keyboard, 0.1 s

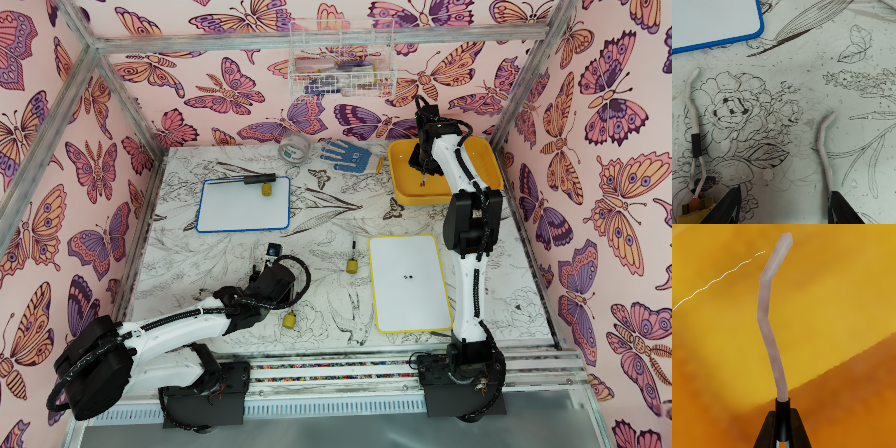R 264 868 704, 17 92 34, 90 -1 -45, 8. L -155 897 369, 12 74 66, 98 1 -18, 56. Camera 974, -1 86 51, 100 1 0

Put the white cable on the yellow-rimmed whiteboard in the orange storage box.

R> d2 f11 w5 x8 L> d3 f1 s14 e1 x1
